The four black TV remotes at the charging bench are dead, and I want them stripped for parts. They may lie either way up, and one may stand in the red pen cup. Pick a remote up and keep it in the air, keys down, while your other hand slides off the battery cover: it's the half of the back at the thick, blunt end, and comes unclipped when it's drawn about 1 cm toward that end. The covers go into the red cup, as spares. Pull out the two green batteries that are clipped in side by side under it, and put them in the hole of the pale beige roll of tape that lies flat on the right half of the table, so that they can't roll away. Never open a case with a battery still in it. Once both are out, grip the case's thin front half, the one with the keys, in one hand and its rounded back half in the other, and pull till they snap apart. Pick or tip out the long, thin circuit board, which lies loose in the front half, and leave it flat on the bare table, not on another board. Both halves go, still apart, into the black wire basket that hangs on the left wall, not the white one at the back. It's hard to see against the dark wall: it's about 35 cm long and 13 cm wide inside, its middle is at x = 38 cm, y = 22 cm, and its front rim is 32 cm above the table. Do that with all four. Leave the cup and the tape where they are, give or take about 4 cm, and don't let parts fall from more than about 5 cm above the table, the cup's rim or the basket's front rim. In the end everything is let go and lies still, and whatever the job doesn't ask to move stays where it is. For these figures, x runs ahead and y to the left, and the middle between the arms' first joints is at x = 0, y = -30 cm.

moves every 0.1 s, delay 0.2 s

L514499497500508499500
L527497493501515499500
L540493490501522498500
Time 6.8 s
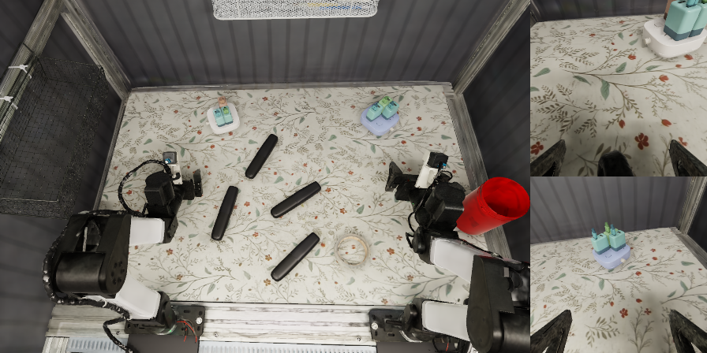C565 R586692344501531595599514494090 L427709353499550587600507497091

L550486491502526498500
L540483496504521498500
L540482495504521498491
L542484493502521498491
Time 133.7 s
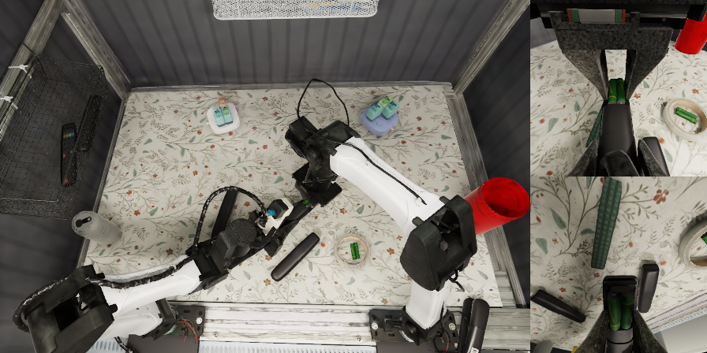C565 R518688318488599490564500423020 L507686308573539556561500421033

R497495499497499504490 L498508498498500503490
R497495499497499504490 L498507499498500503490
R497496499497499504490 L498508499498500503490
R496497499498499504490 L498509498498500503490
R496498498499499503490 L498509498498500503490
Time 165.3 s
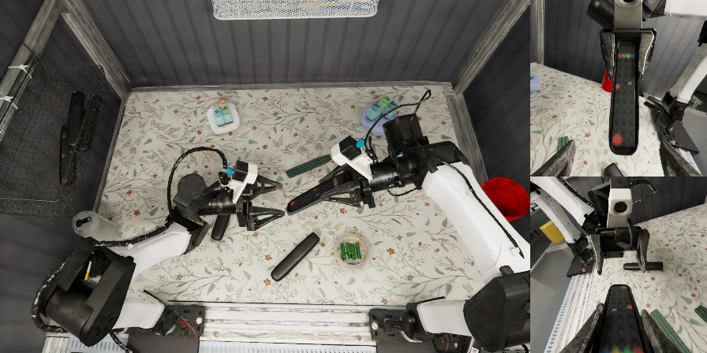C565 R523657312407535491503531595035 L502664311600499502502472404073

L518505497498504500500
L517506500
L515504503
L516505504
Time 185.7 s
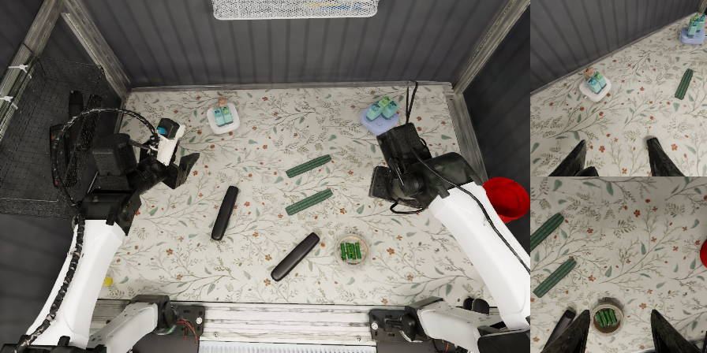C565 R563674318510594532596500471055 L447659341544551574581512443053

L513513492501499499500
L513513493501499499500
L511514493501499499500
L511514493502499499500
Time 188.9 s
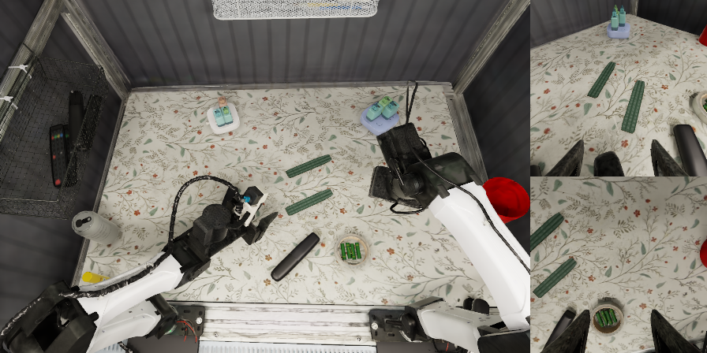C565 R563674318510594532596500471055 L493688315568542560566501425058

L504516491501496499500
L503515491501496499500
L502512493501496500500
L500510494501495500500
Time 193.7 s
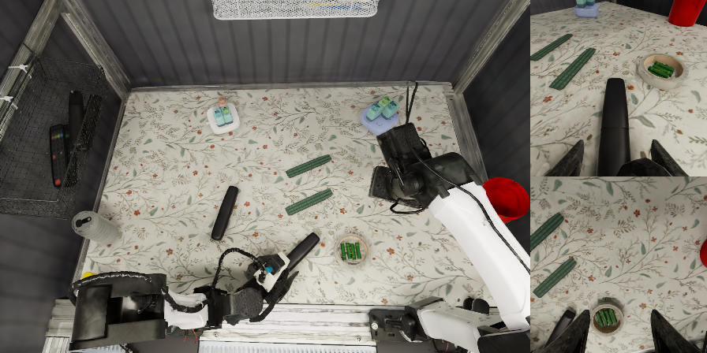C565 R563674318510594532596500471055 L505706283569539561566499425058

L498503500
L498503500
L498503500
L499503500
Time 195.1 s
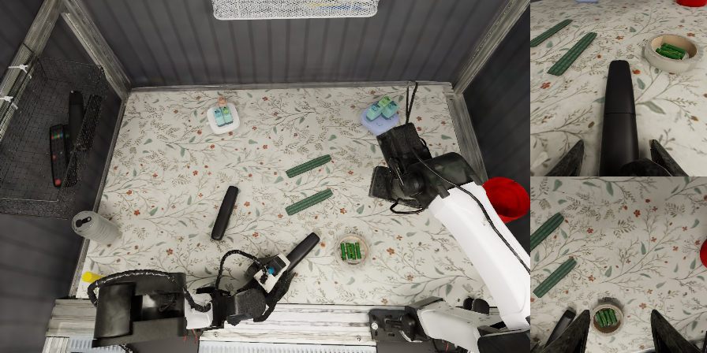C565 R563674318510594532596500471055 L503713283566544561567503426058

L515493506501501494500
L514494506501502495500
L512495505501502495500
L512495505501502496500
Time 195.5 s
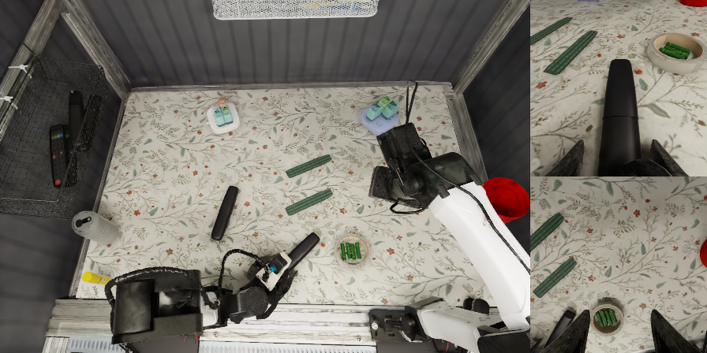C565 R563674318510594532596500471055 L505715285566544561568502426058

L511495504501502496500
L511494503502502496500
L509494503502502496500
L508493503501502497500
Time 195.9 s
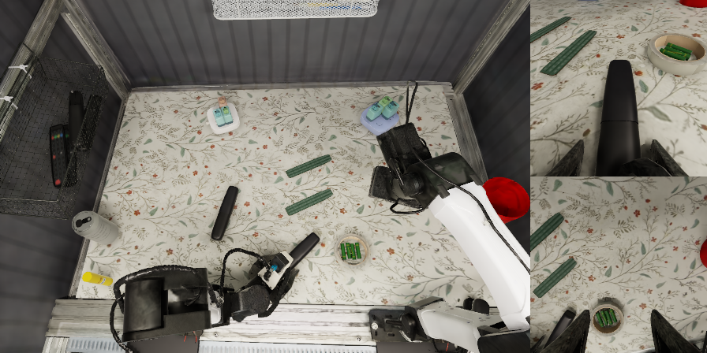C565 R563674318510594532596500471055 L506716285566543561568501426058

L507493502501502497500
L507493502501502498500
L507494502
L506494501
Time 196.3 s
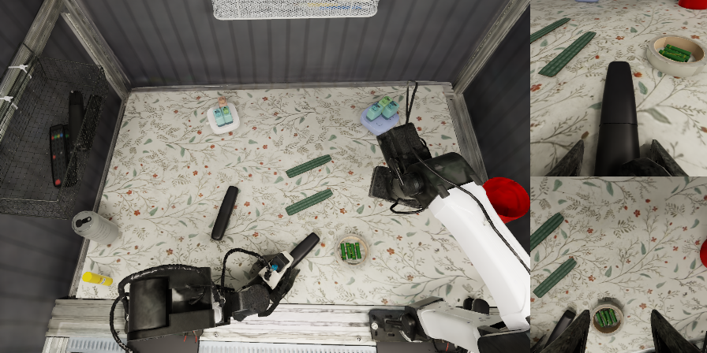C565 R563674318510594532596500471055 L506715285567542561567501426058

L503495501
L501497500
L501497500
L500497500
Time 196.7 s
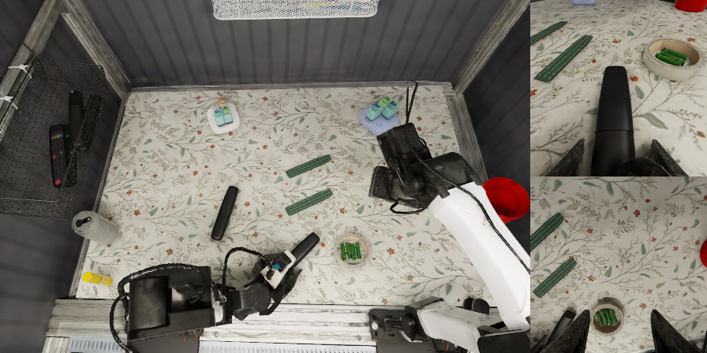C565 R563674318510594532596500471055 L508715286568541560566501425058

L500498500
hold
hold
hold
hold
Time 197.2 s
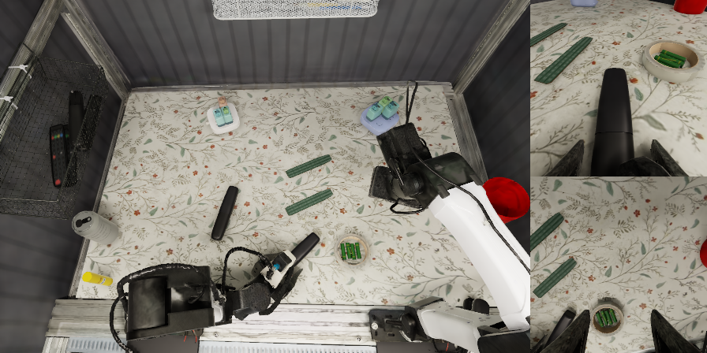C565 R563674318510594532596500471055 L508714286568541560566500425058

L499500500500499500460
L500500500500499500460
L499500500500500500461
L499501500500500500467
L499501500500500500467
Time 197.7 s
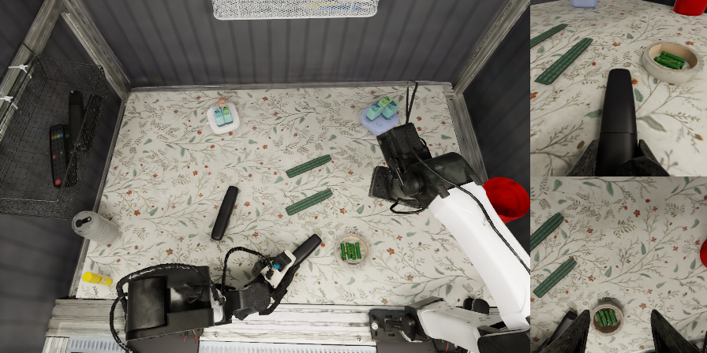C565 R563674318510594532596500471055 L508714286569540560566500425035

L499501500500500500467
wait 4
R494499497503494502500 L500495500
R487499495506487504500 L500489500
R482498493509481507500 L500485500500503500490
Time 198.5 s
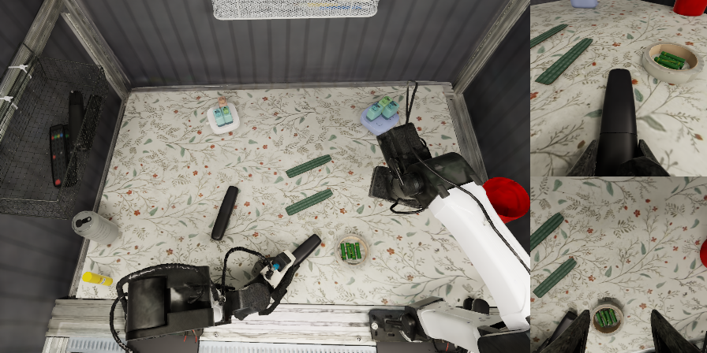C565 R563674318510594532596500471055 L508714286569540561566500425035

R477494493512478509500 L499484500501507499490
R474492496513476511500 L496483502501514500490
R472492497513475511500 L494480503502520501490
R470493497513475511500 L495469505503526499490
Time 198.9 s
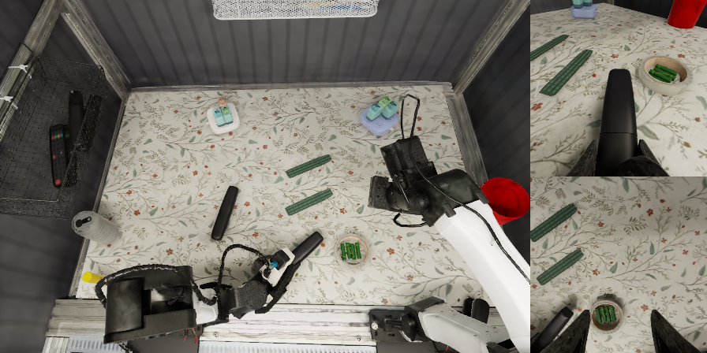C565 R561675315501592538599506485055 L508708286571538559564498423035

R469492497514474511500 L498463503504530498490
R468491496514474511500 L496466501504533500490
R469489496515475512500 L495471497503534502490
R474489499512480510500 L501483490501529504490
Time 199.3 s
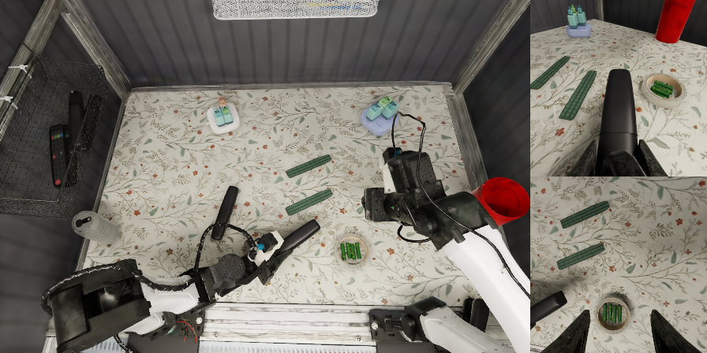C565 R555675312484588545599514508055 L503697294581531550553498415035

R474489499512480510500 L503479491501530502490
R473489498513479510500 L500475494501531501490
R478491498511483508500 L498476496501525500490
R476488497512481509500 L498471496502524498490
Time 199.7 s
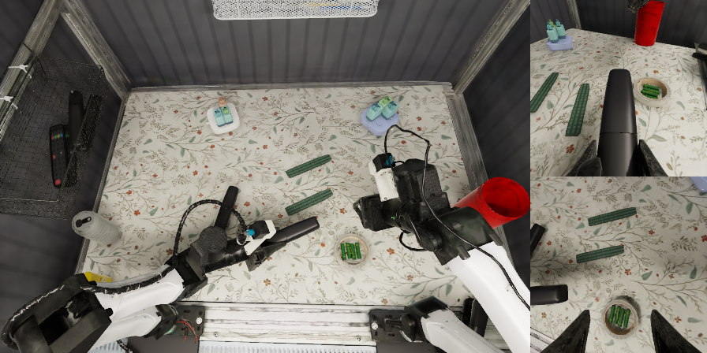C565 R549674310470582548594519527055 L500690297589532532534499406035

R474486497513479510500 L499473491501525498490
R471488494514476512500 L499475491501525498490
R470488492515475512500 L497476494501521498490
R469486492516474513500 L500484489500518499490
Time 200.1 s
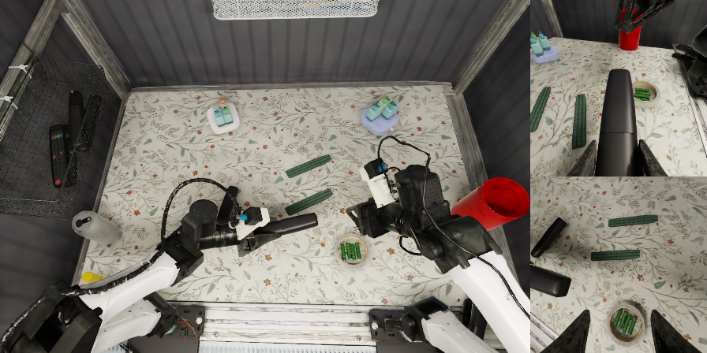C565 R544674308457577547588522543055 L498682301594530517518501402035

R470484493517474513500 L500491488498515499490
R471484493517474514500 L501495489497512500490
R472484493517474514500 L501495492497509499490
R472484493517473514500 L502494493498507499490
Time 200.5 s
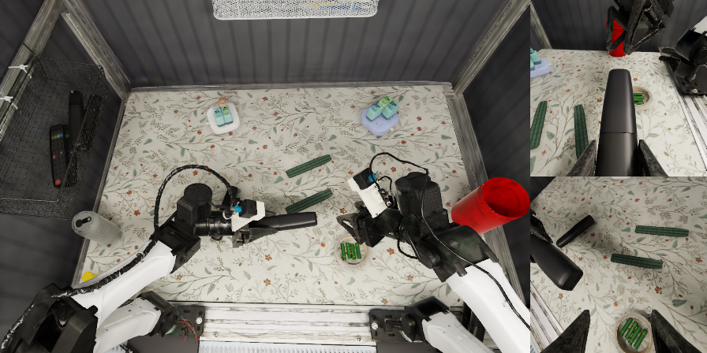C565 R538675305441568543574524563055 L497678301596528507506503400035

R473483492517473514500 L502494494499506499490
R474484492517473514500 L502494495499505499490
R475487491517473514500 L502493496499505499490
R477488491517472514500 L502494496499504499490
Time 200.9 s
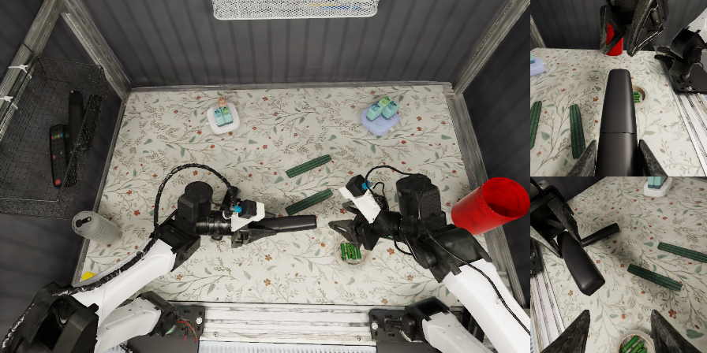C565 R532674303426558535556523580055 L497678300596529504503502400035

R478488491517472514500 L501497497499503499490
R480487491517472514500 L500500498
R481488490516472514500
R484489490515475513500
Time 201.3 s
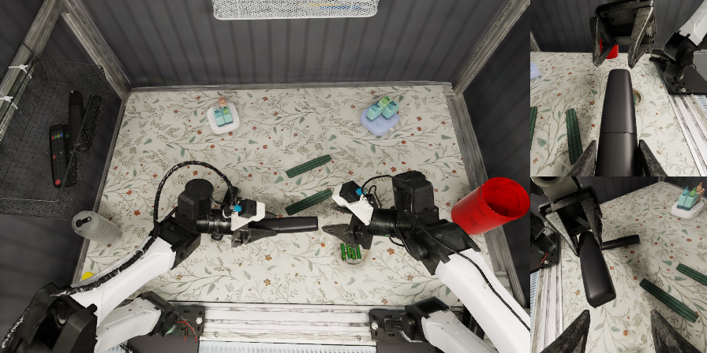C565 R526674302415548523535518592055 L498676299596527500499501400035

R487488491514477513500
R490485493514480512500
R492484495512483512500
R493482497511487510500
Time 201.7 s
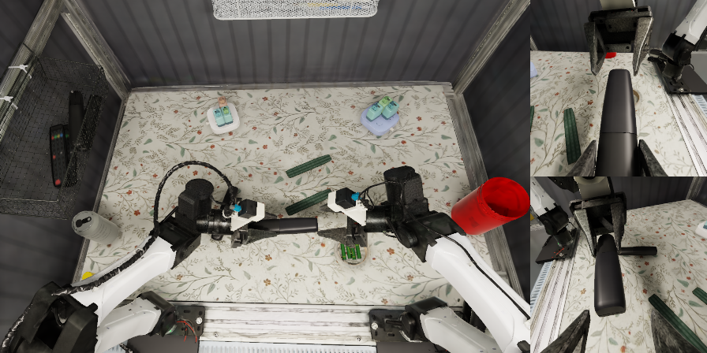C565 R522675300409540508514511598055 L497676299596527499499500400035

R494483497508489509500
R490486497506492508500
R487489497504494507500
R487491497503495506500
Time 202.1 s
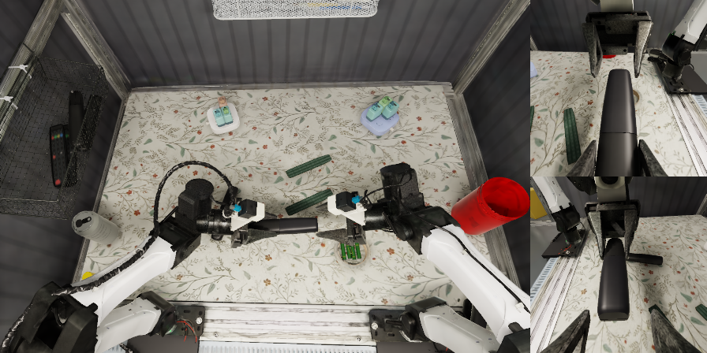C565 R521675300407535502504504600055 L497676299596527499499500400035

R488493496502496505500
R490497496500497504500
R492499496499498503500
R493500497499498503500
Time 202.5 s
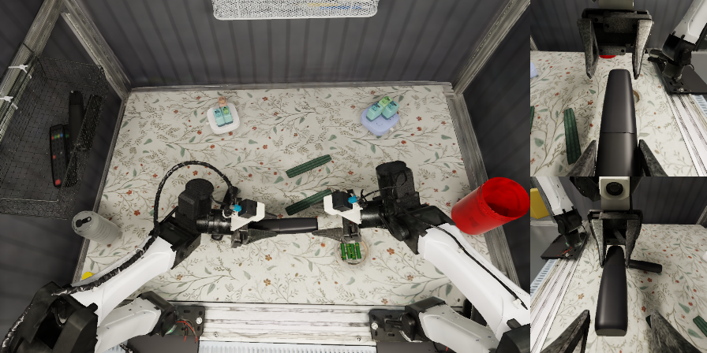C565 R518673301405533501501500600055 L498676299596527499499500400034

R495501498
R495501498
R494501497
R493501497
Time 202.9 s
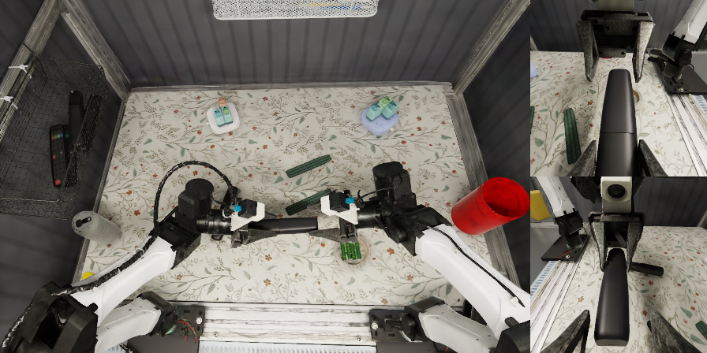C565 R516674300405532500500500600055 L498676299596527499499500400034

R493502497
R494502498
R495501498
R497500498
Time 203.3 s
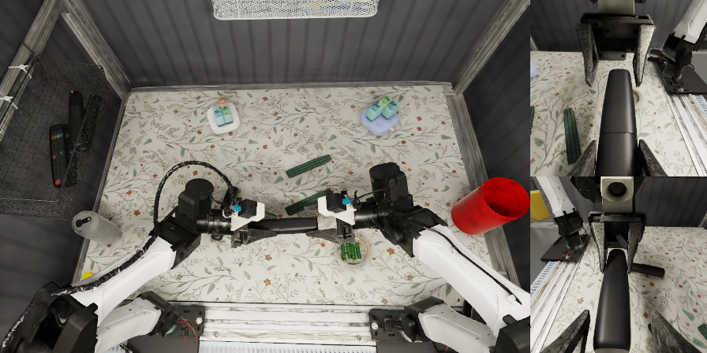C565 R515674300405531500500500600055 L498676299596527499499500400034

R498499497
R498500497
R498500497
R498499497
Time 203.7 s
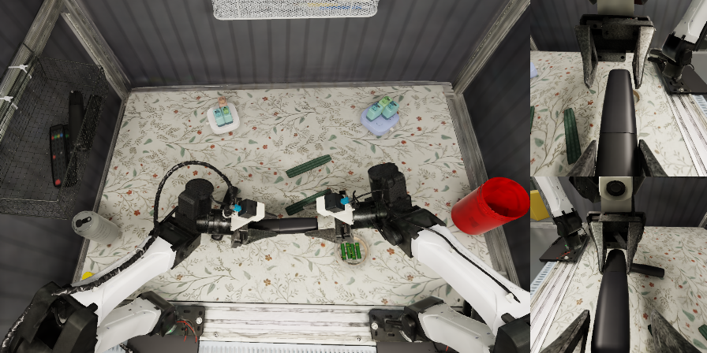C565 R514674300405531500500500600055 L498676299596527499499500400034

R499499498
R499498498
R500499498
R500499497
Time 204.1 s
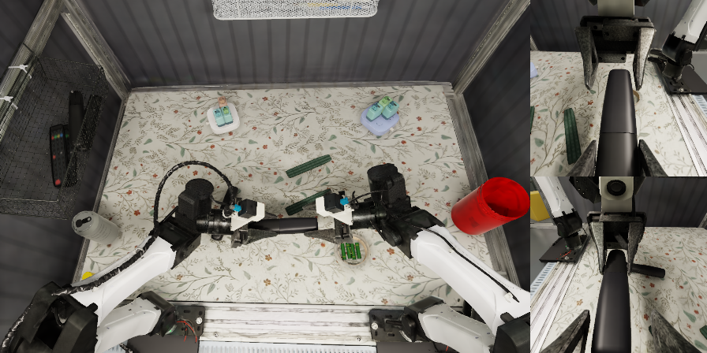C565 R514675300405531500500500600055 L498676299596527499499500400034

R500499498
hold
hold
hold
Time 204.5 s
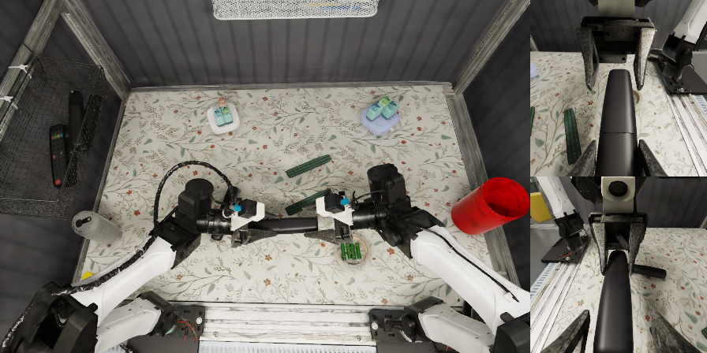C565 R514674300405530499499501600055 L498676299596527499499501400034

hold
R500500498500502499500
R500499497501503498500
R500499497501503498500
R501497501502503498500
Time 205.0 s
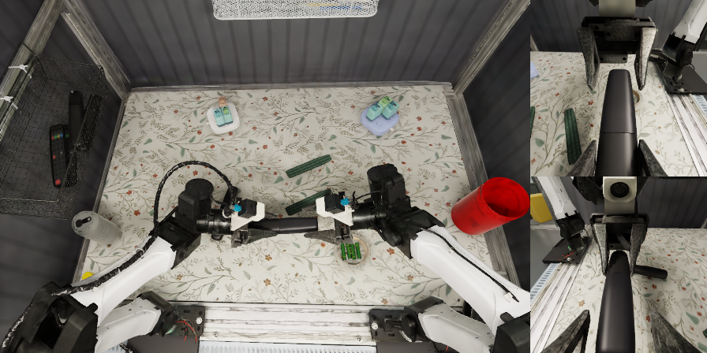C565 R514675299405530498499501600055 L498676299596527499499501400034

R501498503502503498500
R501500504501503498500
R501500503501503498500
R501500503501503498500
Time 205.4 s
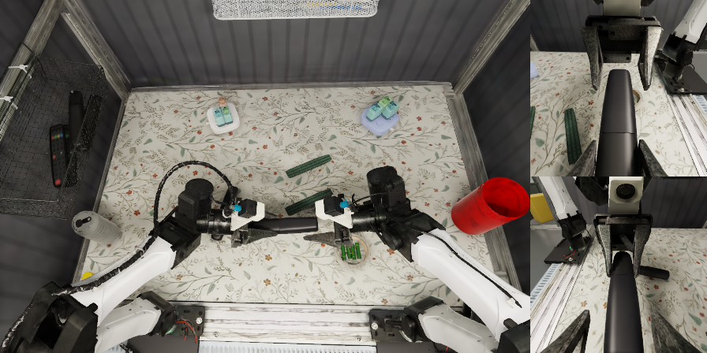C565 R513674298405530499499501600055 L498676299596527499499501400034

R501499502
R501499502
hold
R500499501500500500460
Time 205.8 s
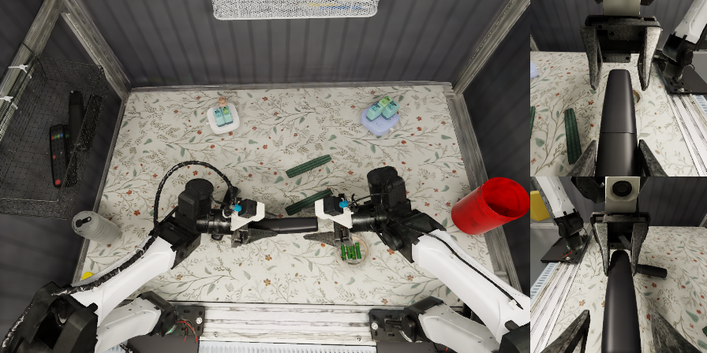C565 R514674299405532501501500600055 L498676299596527499499501400034

R500499500500500500460
R500498500501500500464
R500498500501500500468
R500498500500500500468
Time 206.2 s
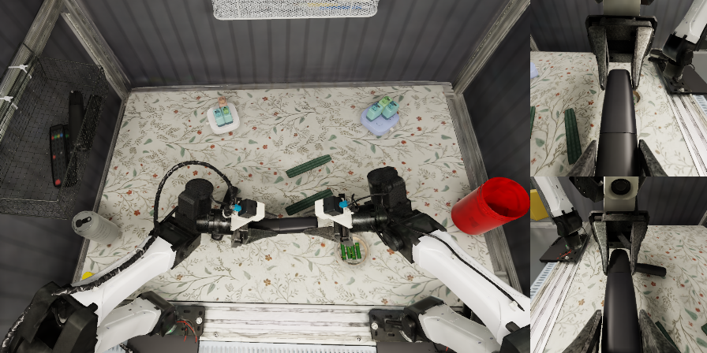C565 R514674299405532501502500600032 L498676299596527499499501400034

R500499500500499501468
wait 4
R502498500 L498501500
R503498500 L496501500
R505498499 L494502499
R507498499 L492503499
R508498499 L490503499
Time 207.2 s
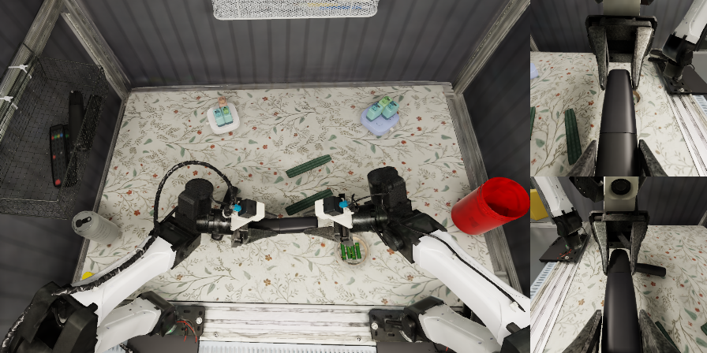C565 R514674299405532501502500600032 L498676299596527499499501400034

R510499499 L488505498
R511500498 L486507498
R513501498 L485510498497499502490
R514502498497501499490 L483512498496498503490
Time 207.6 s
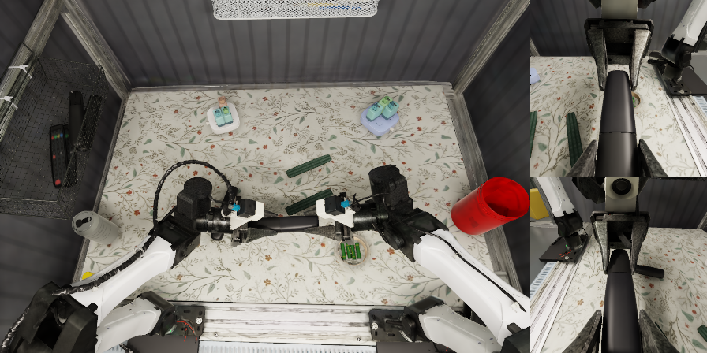C565 R514673299405531501500498600032 L498674299597525499498503400034

R515503498496501499490 L482514498495498504490
R517504498496502499490 L480517498495497504490
R518505499495503498490 L478519498494496505490
R516505499495503498490 L480520499493496505490
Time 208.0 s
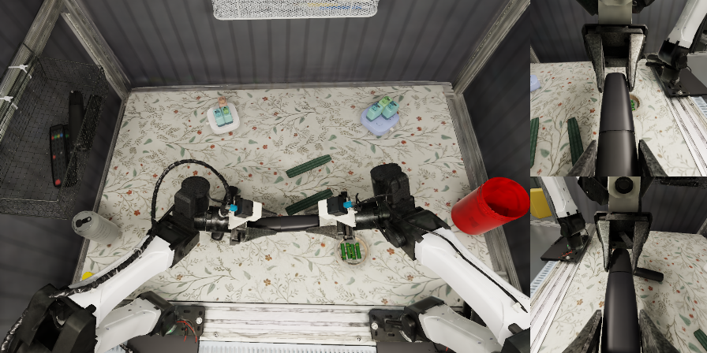C565 R515672299405530500498495600032 L497673299597523497495506400034

R505503493496499499490 L492513492496500503490
R501501493498497500490 L497509490497502502490
R501500494 L497507491
R500500495 L497507492
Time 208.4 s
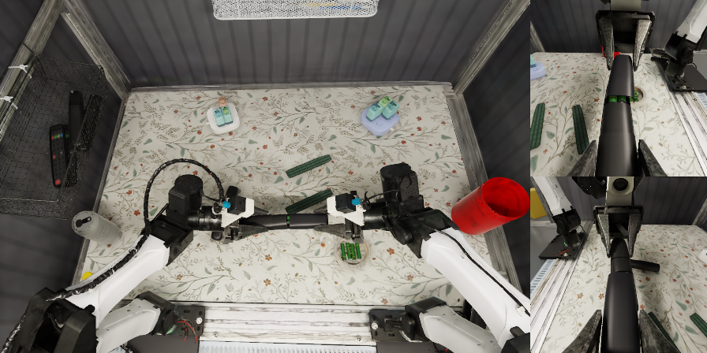C565 R520673300405533503503499600032 L492676301596526501500502400034

R500499496 L498506492
R500499497 L498505493
L498504494
L499503496
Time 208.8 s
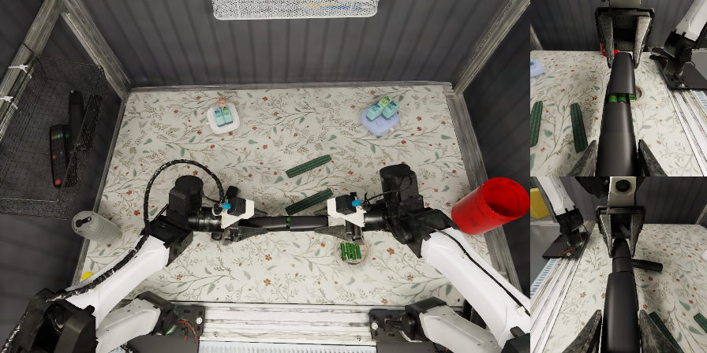C565 R520673299405533501501500600032 L492677301596527500500501400034

L500502497
R499499502 L500501497
R499499502 L500500498
R500500502
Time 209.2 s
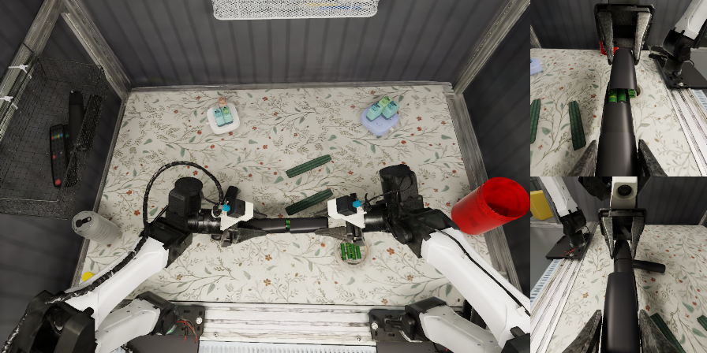C565 R520673298405532500500501600032 L492677300596528500500501400034

R500500502
hold
hold
hold
hold
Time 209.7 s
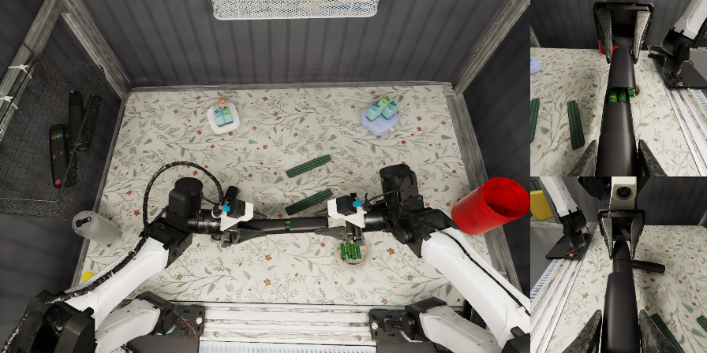C565 R520673298405532500500500600032 L492678299596528499499500400034

hold
hold
hold
R504496501 L501502500
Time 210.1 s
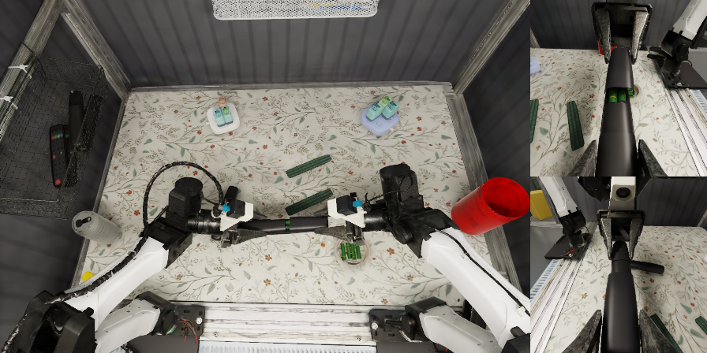C565 R520673299405532500500500600032 L492677299596528499499500400034

R507492501 L501505500
R512484500 L502510501
R516478498 L503513502
R514482494497502499490 L505513503501496500490
R510488490495505499490 L505511504501492501490
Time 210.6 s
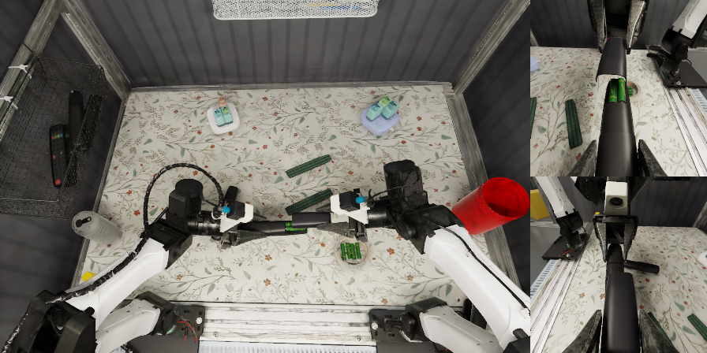C565 R522670301405532503502498600032 L491679299596528499499499400034

R511494489492511497490 L508509509500485502490
R515497494489517495490 L511507514500479503490
R523504499486522492490 L514503519501474503490
R528508502484525491490 L515502524501471503490
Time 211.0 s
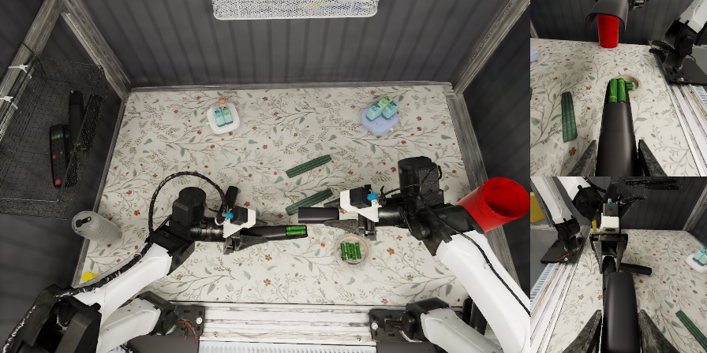C565 R525662300406532509508496600032 L492684297595530502503497400034

R535511504482526491490 L516499529501468503490
R539510504483526491490 L516498532501467503490
R544507505484526491490 L516497534501466503490
R545503504486525491490 L516497536500465502490
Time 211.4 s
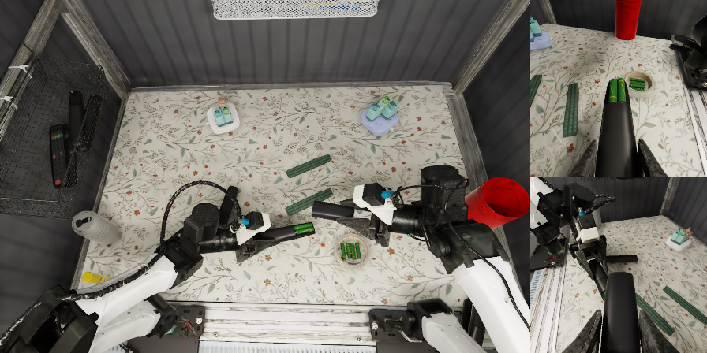C565 R533660301412539527531504595032 L498688297591537519521497402034

R532503500489517493490 L510492534502471500490
R532505498489515494490 L510486534504472498490
R535505498489515494490 L511485533504472498490
R533503500491513494490 L512484529504475497490
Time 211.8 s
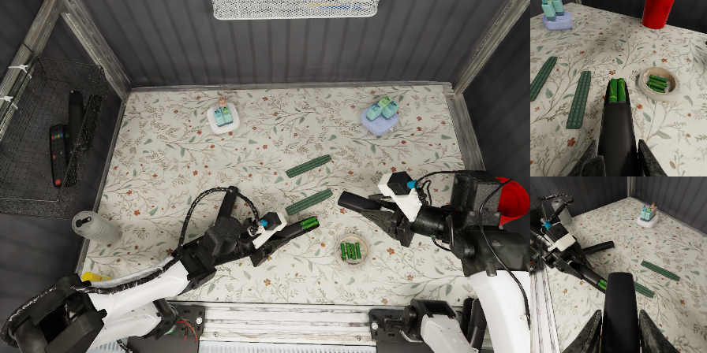C565 R546659304424548543554510584032 L503693300581546536542497409034

R535502499492513494490 L509483524505481496490
R536505498491513494490 L502483522505485495490
R534506498491512494490 L501484519505488495490
R535505498491512494490 L503484515505491495490
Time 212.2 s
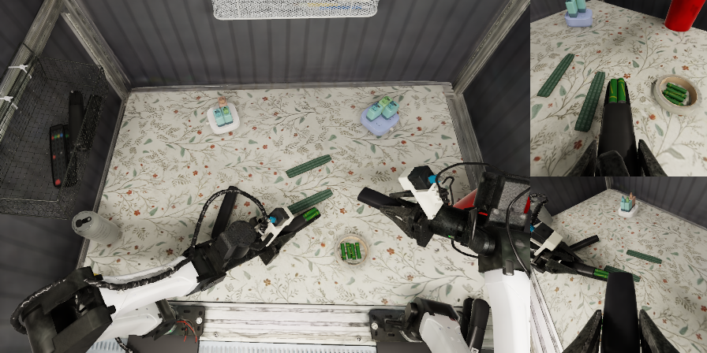C565 R557658305434554552568512573032 L506693303574548547554499416034

R537504498491513494490 L504484514505493495490
R535504499492512495490 L505484513504494495490
R537504499491513495490 L505484511504495495490
R537504499491513495490 L504486508504496496490
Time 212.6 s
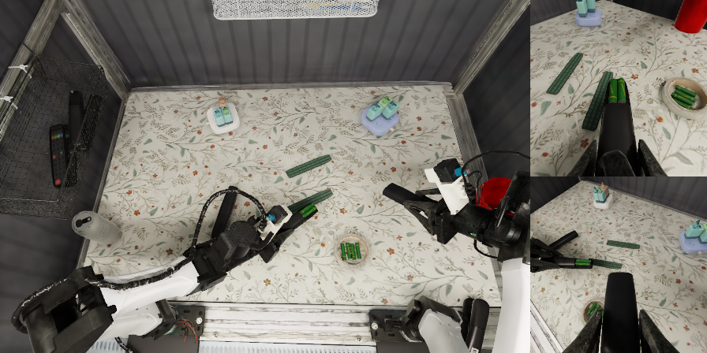C565 R570657307446560559580513559032 L505693305572547551559500419034

R535503499492512495490 L502492504503498497490
R537504499492513495490 L501497502
R538504499491514495490
R535503499492513495490 L499502500
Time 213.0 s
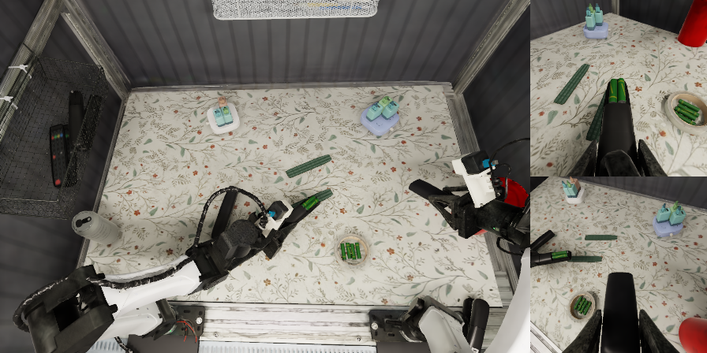C565 R583657308458566563588513545032 L506689307571542556562500421034

R536503500491514495490 L499502499
R539504500491516495490 L499502499
R534504500491515496490 L499502499
R537505500491517496490 L499502499
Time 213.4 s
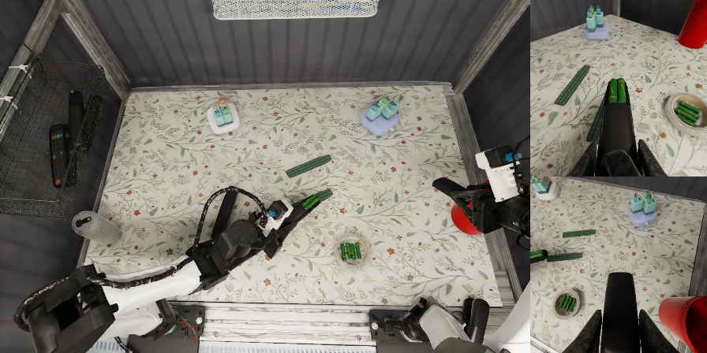C565 R595656309471571564594509532032 L506689308571542556562500421034

R541504502491519495490 L500502499
R535503502493517495490 L500502499
R537503503493519494490
R539503502492521494490
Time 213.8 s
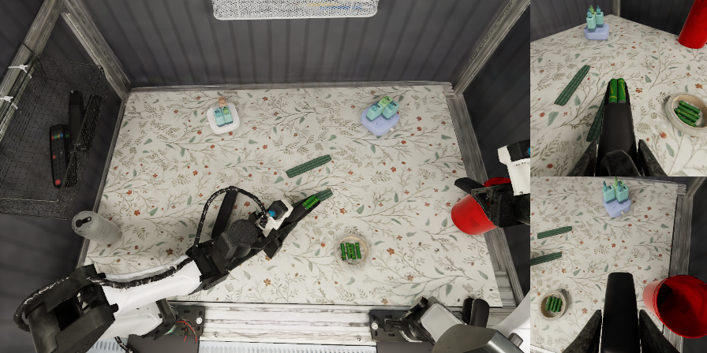C565 R606657310484577562599507516032 L506689308571542556562500421034

R543502503492524493490
R545503503492526492490
R540505502491527492490
R536504501491527491490
